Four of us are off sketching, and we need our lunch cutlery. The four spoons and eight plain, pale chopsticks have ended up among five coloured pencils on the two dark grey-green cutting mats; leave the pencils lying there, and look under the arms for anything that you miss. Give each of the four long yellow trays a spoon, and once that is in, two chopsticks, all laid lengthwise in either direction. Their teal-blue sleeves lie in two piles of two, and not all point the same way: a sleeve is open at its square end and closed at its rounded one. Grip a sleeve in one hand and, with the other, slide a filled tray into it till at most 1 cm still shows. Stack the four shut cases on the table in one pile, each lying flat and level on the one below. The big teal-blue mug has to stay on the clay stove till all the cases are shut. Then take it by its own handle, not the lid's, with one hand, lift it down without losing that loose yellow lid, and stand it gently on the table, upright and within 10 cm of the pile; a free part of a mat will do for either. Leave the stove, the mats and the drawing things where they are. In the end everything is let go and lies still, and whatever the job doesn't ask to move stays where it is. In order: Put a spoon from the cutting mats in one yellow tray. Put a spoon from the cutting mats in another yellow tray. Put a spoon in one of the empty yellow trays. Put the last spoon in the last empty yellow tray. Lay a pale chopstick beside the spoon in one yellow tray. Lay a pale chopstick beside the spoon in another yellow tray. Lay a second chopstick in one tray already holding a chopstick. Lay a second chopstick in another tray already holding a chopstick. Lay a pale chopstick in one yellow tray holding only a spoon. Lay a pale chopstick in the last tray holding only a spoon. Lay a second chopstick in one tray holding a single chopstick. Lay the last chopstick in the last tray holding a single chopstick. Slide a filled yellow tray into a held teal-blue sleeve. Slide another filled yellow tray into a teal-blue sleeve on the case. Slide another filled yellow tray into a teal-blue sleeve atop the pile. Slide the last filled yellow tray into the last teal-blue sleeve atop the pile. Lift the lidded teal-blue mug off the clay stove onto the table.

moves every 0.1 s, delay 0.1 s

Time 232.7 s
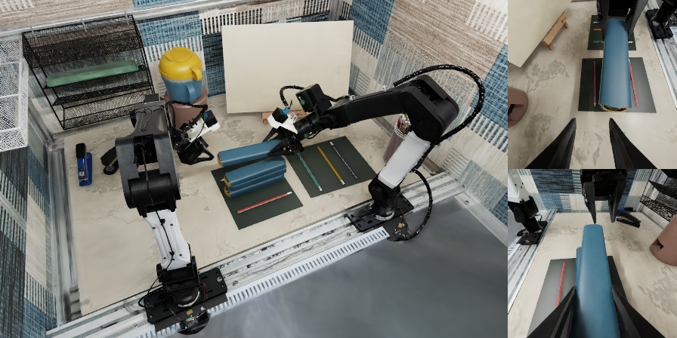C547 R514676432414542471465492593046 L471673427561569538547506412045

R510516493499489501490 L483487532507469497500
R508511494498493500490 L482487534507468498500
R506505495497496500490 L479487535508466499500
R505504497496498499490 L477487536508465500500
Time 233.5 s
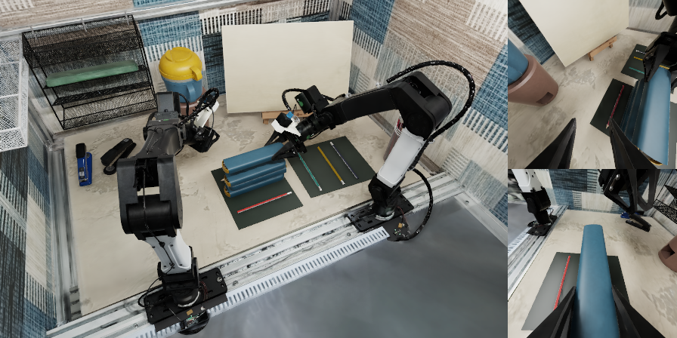C547 R516679431416541464457490590047 L473665440541558571583508445045

R502503499 L469480536511461500500
L467479534511461500500
R501502499 L466479533512460500500
R501502499 L465478533512460499500
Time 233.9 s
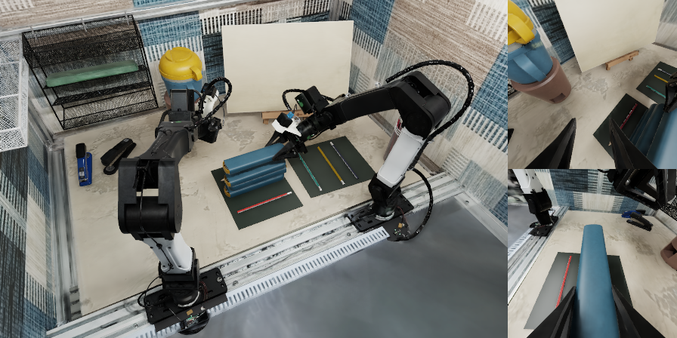C547 R516679431416541463456491590047 L473661447523552582595508469045

R501502499 L463480534512459499500
R501502499 L462482536512459499500
R501502499 L461483539512459499500
L460482539513459499500
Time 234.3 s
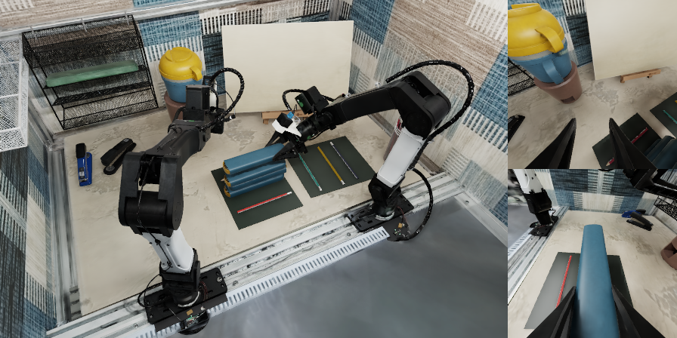C547 R517680431416541463456492590047 L472658454502547588600506495045

L458484538514460499500
L458488534513463499500
L459491529512466500500
L461493524510471501500
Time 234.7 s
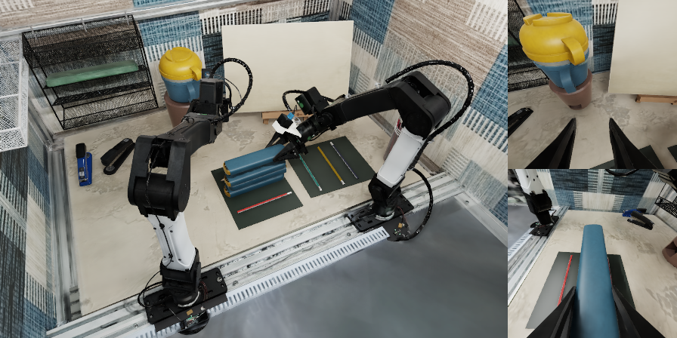C547 R517680431417541463457492590047 L469658463480541589598503520045

L465493520509476501500
L467494516508479502500
L469495515507482502500
L471496514506483502500
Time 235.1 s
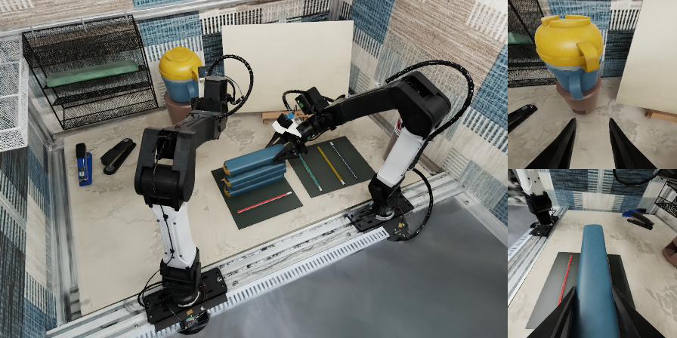C547 R517680431416541463457492590047 L466658467471538588595501531045

L471497514506483502500
L471498514506483502500
L472498511505485503500
L474498508504486503500
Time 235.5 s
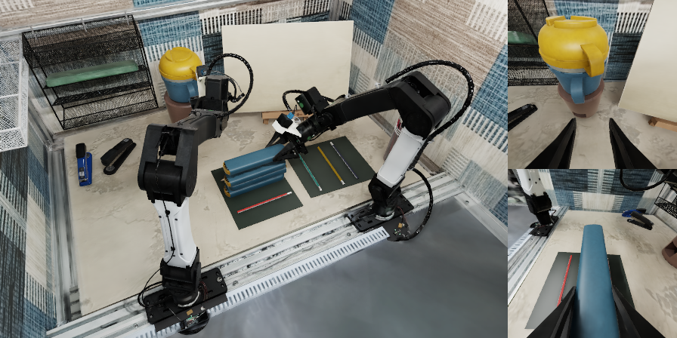C547 R517680431416541463457492590047 L465659470467537587593499536045

L475496506504487503500
L475495506504488503500
L476496506504488504500
L476496506504488504500
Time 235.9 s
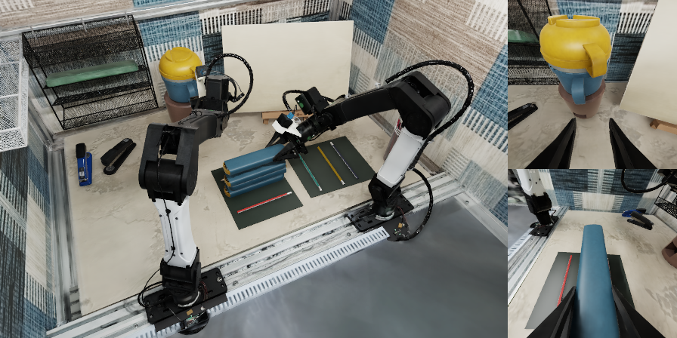C547 R517680431416541463457492590046 L464658470466536587593499537045

L479497505503490503500
L482497502502492503500
L486497500501494502500
L491497499501496502500
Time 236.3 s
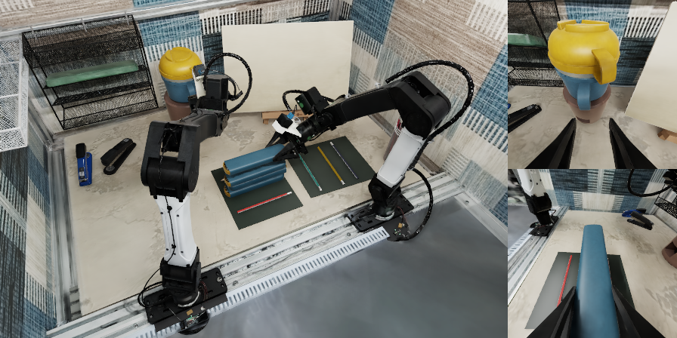C547 R517680431416541463457492590046 L460658472458533585590499544045

L497500499
hold
L501503500
L501504500
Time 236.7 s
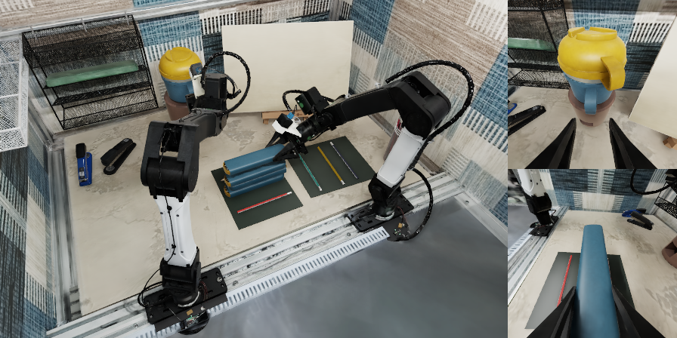C547 R517680431416541463457492590046 L459657471456531584589499546045

L501503500
L501503499
L501502499
L501502499
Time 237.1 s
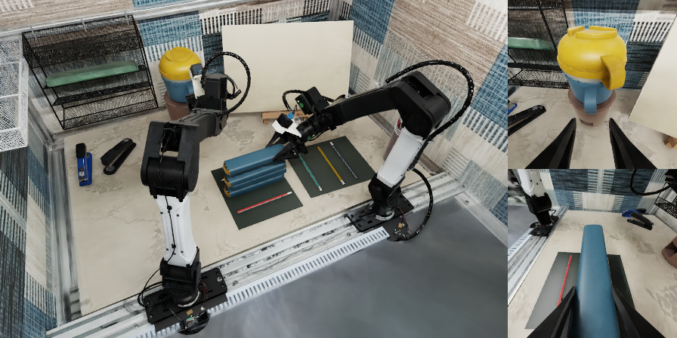C547 R517680431416541463457492590046 L459657472456531584589500546045

L501502499
L501502499
L501502499
L501502499
L501502500
L501502499
L501502499
hold
R500505501498500498490 L496504505
R501510502497500497490 L493505511
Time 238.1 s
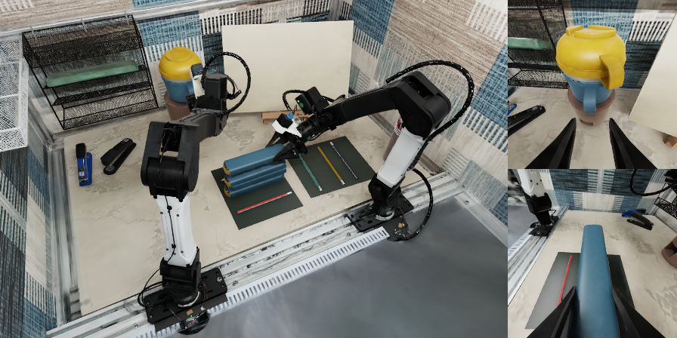C547 R517680431416541463457492590046 L459657472457532584589500546045

R501514501496500496490 L489506516
R501517501495500495490 L488504520
R501515501496500496490 L493497517
R501512501497500497490 L494492516503501499500
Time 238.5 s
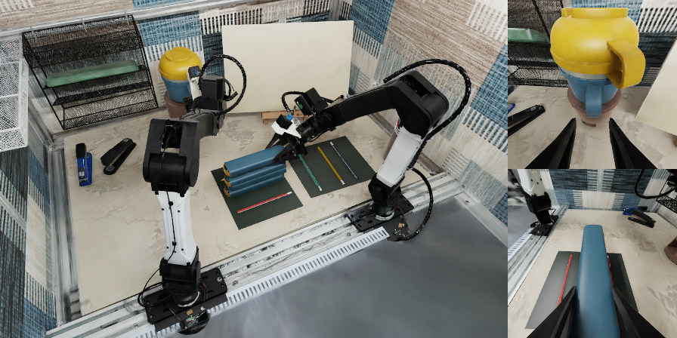C547 R517682431417542462457495590046 L455662475456535583589502546045

R501510501497500497490 L495491516503501499500
R501510501497500497490 L494492516503501499500
R501510501497500497490 L495494513
R501509501497500497490 L496496511
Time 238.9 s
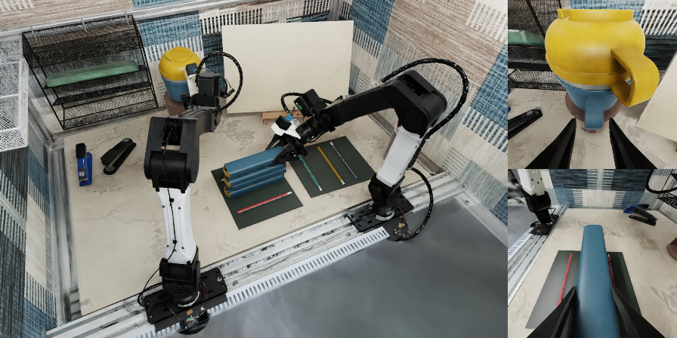C547 R517683431417542462457496590046 L453662478457534584589501545045

R501509501497500497490 L497495511
R501509501497500497490 L496495512
R501507500 L495495513
R500503500 L495495512
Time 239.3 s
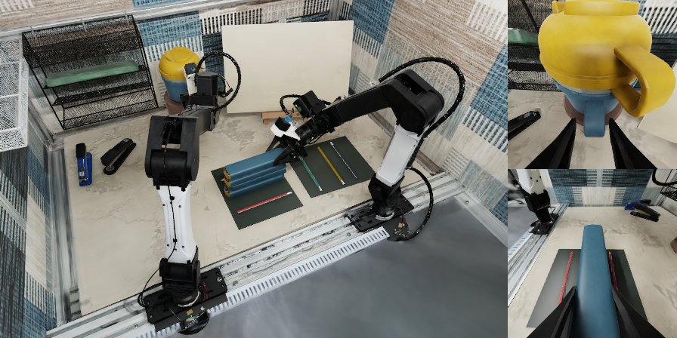C547 R517685431419543461457500590046 L452663480458535584589501545045

L496494509
L498494507
L499493506
L499493506
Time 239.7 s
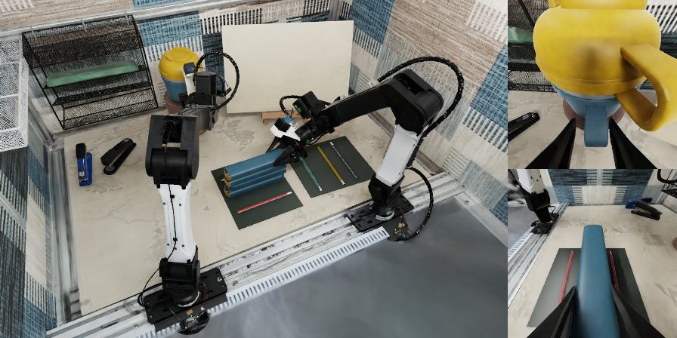C547 R517685431419543461457499590046 L452663481458535584589501545045

L499493505
L499492505
L499494504
L499496503
L500498502
